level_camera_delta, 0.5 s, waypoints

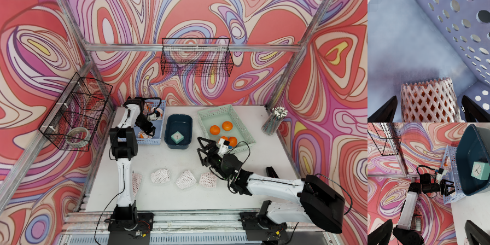R 73 664 407, -61 5 79, 2 100 -4, 90. L -223 835 613, 18 98 2, 70 -11 -71, 87. Camera 885, 0 77 63, 100 0 0

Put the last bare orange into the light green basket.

R500500500500500500501 L499517499500486500501
